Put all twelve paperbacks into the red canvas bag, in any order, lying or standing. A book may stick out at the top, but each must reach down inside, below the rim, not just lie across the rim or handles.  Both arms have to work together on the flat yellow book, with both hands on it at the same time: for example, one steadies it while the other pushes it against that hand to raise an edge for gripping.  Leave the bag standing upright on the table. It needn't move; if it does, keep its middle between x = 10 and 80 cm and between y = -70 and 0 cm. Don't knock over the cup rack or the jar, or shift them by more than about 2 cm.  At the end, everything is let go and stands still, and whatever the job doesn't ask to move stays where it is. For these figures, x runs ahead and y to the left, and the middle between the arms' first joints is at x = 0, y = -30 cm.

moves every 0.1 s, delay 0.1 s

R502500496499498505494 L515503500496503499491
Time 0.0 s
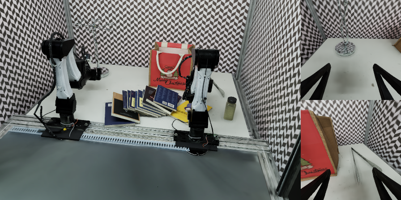C532 R576656555537511592593500463094 L421657584515517597599500485093

R503501492498497509494 L530506500492505498491
R505500489498496513500 L542507501489508497495
R501502491498496512500 L534500502492505497500
R495507492495492512494 L531500500491503497490
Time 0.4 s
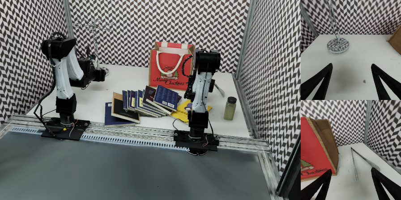C532 R578654553535512593593506464088 L430660584522525594597498477085

R488511492493489512494 L533503497488503498490
R486509490493487512500 L541503496487504499495
R487508492494489510500 L530501497490502499500
R488514491491490510495 L528503494488501500490
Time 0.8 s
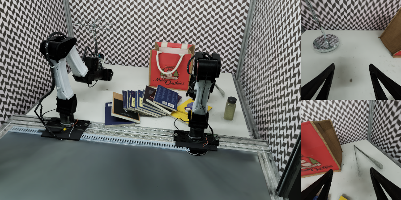C532 R576653550526518595595515471083 L442661583529535589596494471076

R488518490488490511495 L530503491487501501490
R489517488487490512500 L539499489486503502495
R491512492490492510500 L530497492490502501500
R491512492490492510494 L527499489489500502490
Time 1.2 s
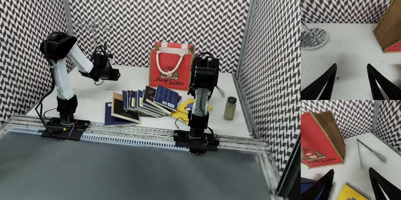C532 R574657547517529594595521477078 L454662580533546583594492467066

R492511492489492510494 L528501486488500504490
R493509490488493510500 L537499483487502505495
R493504493491494508500 L528499488489501504500
R492505492490493508494 L524505486488500506490
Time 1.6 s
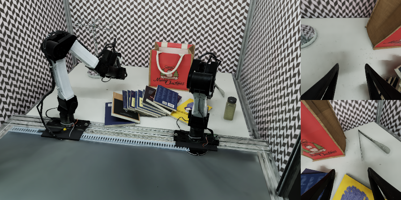C532 R573662543509540591594527479073 L466660576535555576593491464057

R493507489489493509494 L525508482487501508490
R494507486488493509500 L534506479486502509495
R493503489491494507500 L526502484490502507500
R491504488490493507494 L523503483490501508490
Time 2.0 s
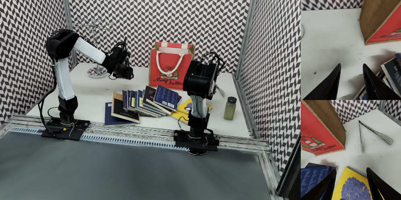C532 R573665540502551586592533479067 L476660571535565568592492460048

R490504486489492508494 L523505480490501510490
R492503484489492509500 L532502477489503510495
R492500487492493507500 L525501482492502508500
R489502485491492507494 L521501482492502509490
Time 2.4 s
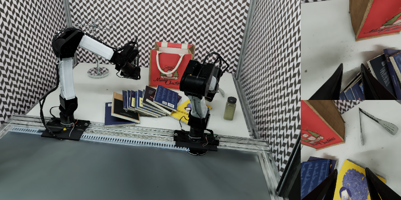C532 R572668535494560579590538478061 L487660565533573560590495456038

R488502483490492508494 L522503480492503510490
R490501481490492509500 L531502477492505511495
R491500485492493508500 L524501480494504508500
R488502483491492509494 L521502480493504509490
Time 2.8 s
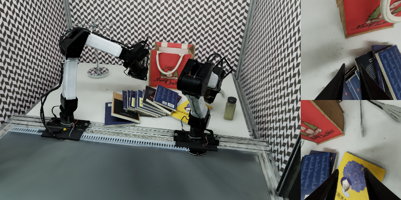C532 R570670530485568572587543477056 L499659559532579552587498450029

R487503481490492510494 L521503478493504509490
R487503479490492512500 L530502475492506509495
R489500483493493510500 L523502478494505508500
R487500482492493511495 L522504477493506507491
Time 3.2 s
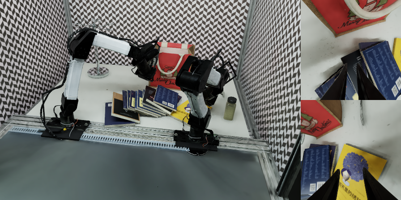C532 R569672525477573564585547476050 L507659554530583547584500446020

R487499482492493511495 L523505477493507507491
R487499480491493513500 L531504474492508506495
R488498484493494511500 L525504476493507505500
R488497483493495512494 L524506474492507504489
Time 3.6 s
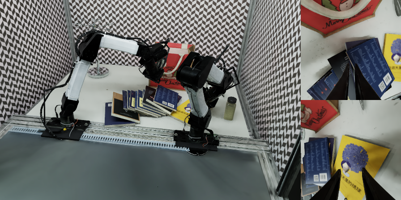C532 R567674519468577556581553474046 L517659549530586540580501440011

R488496483493496513494 L525508474491506504489
R490496481492497515500 L532509473490507502500
R489495485494496513500 L525510476492505502500
R490494486494497513494 L520516473489504502500
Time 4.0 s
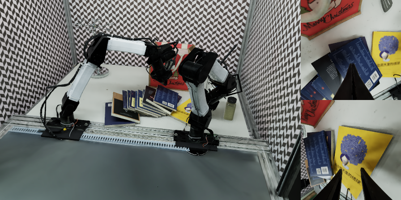C532 R566675514460578548575558469040 L527660543532589533575497434000

R491493486494498514494 L520521472487502502500
R493493484493499515500 L526524470484502501500
R493492487495499513500 L520521474487501502500
R493491489496499512500 L516522472486501502500
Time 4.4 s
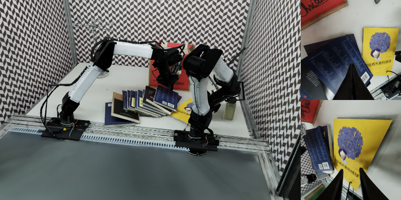C532 R566676510452577542569563464035 L535665536533592522573490433000

R494491490496499512500 L513520473487500502500
R495492491495500512500 L513519475487500501500
R495492491496500511500 L512518477489500501500
R494492492496500509500 L509517479490500501500
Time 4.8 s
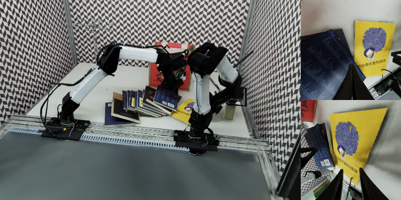C532 R567676508446575539564566461035 L540670531534593512573482434000

R494491493497500508500 L507513481491500501500
R494492493497499508500 L506510484493500501500
R495493491496500509500 L504507488495500501500
R496494489494500511500 L502505490497500502500
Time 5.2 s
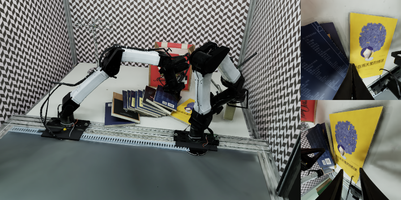C532 R568676507445574539562568460035 L542674527534594506573478436000

R494495486492501512500 L500504492497500502500
R491495484491500514500 L500504493498500502500
R492493486493500512500 L499505493498500502500
R493492491496499509500 L499505493498501502500
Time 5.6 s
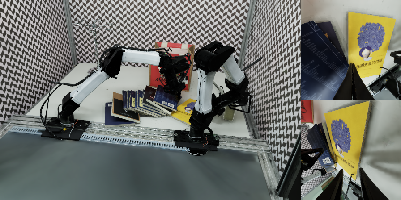C532 R569677505441572536557569455035 L542673527534594505573477436000

R492491494497499507500 L499505494
R491491495498499506500 L499503496
R492491496498499506500 L500501498
R492491496498499506500
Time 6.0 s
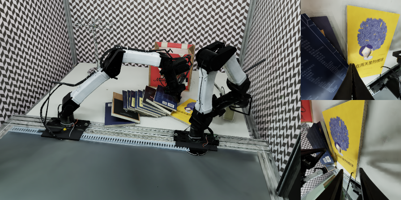C532 R569676504439571535555570454035 L542675525532595503573477436000

R493492496498500505500
R494494497498500505500
R495496498499500503500
R498498499
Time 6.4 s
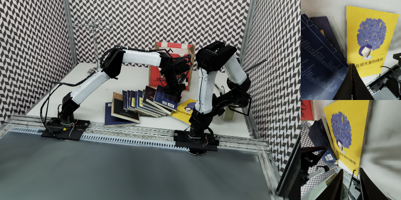C532 R568675503436569534553571454035 L542675525533594503573477436000

hold
hold
hold
hold
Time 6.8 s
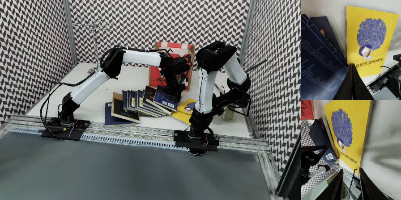C532 R567674503435569533552571453035 L542675525533594503573477436000

R498501499499501499500 L506502498498492500500
R495502498498500497500 L512503496496485499500
R492503495497500496500 L515505494495479498500
R490505493496500495500 L514507493493476498500
R491509492495500495500 L509509496493474498500
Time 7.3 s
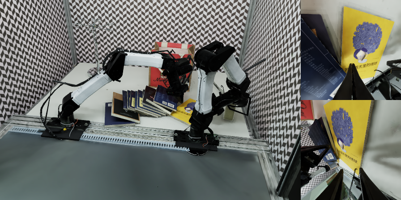C532 R566674502437570533553570453035 L547676523534594503580473446000

R493511493495500495500 L507509500494473498500
R497514495496500496500 L503511504494472498500
R499516497497500496500 L503513505495472497500
R501518498498500496500 L501518505494472497500
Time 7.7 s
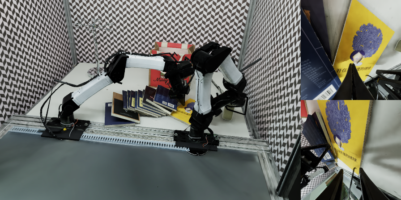C532 R564676500438572531554567450035 L549678521535594504590468469000

R500520499499499497500 L500518505494472497500
R497517501 L502511505497479496500
R495513504 L502510505499487497500
R494508506 L500510504501493499500
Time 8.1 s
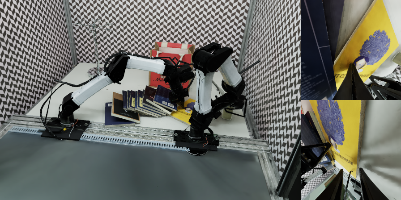C532 R563679500439573530555566450035 L549682521535593506594465492000

R494505507 L499510504502496500500
R495503507 L498510503502497501500
R494502508 L497510503502498501500
R493502509 L497510503
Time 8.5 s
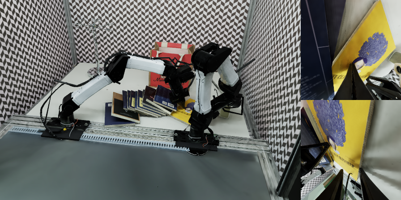C532 R562680501439575528557565449035 L550682521537593507593464496000

R493502509 L497510503
R494502509503502501500 L497510503
R494502508504502502500 L496510502
R494502508504502502500 L496510502
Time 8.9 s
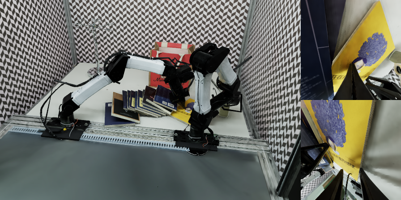C532 R562680501441577526558562448035 L550682522537593508593463496000

R494502508504502502500 L496510502
R494502508504501502500 L496510502
R494502508505501502500 L496510502
R494502508505501501500 L496510502
R494502508505501501500 L496510502
R494502508505501502500 L496510502
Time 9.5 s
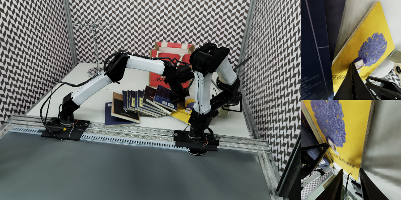C532 R562680502441577526558562447035 L550682522537592508593463496000

R494502508505501502500 L496510502
R494502508505501502500 L496510502
R494502508505501502500 L496510502
R494502507505501502500 L496510502
R492502507509505498500 L498509502
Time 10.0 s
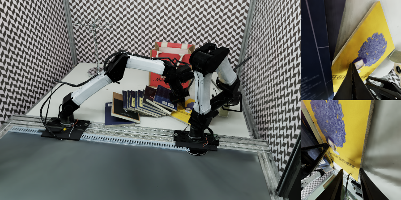C532 R562680502441577526558562447035 L550682522537592508593463496000

R490502507513510495500 L499508501
R489502507517514493500 L499508501
R490500507518516495500 L499508501
R492497507516513501500 L499508501
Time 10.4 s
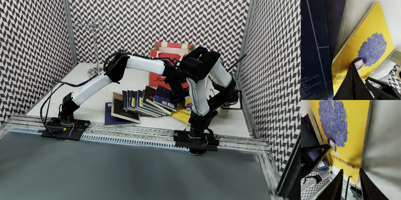C532 R561681502453579538560561449035 L550682522537592509593463496000

R492494507514509505500 L499507501
R493489507514505512500 L499506500
R493484506517502516500 L499505500
R492479506520500519500 L498504500
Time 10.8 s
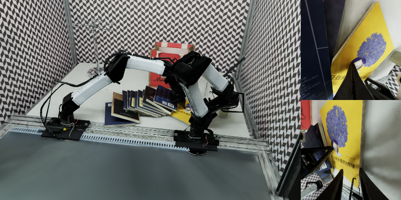C532 R561680502456574551554567449035 L550682522537592509593463496000

R491473507522499519500 L497502501
R489470508523498518500 L496501501
R488468509524499519500 L496499501
R485471512520500516500 L495499501
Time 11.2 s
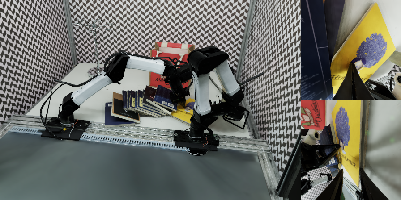C532 R561677501444558560541582460035 L550681522537592510593463496000

R484473513515501512500 L495499501
R484475514510502508500 L495499501
R484477512507503509500 L495500500
R484481512504505509500 L495499500
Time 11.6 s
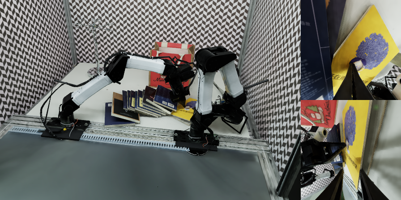C532 R560674503440550563540586470035 L550680523537592511593463496000

R484485511502506509500 L494499500
R483488511501505508500 L494499501
R484490510501505508500 L494500501498500502500
R486490509502506510466 L494500500498500502500
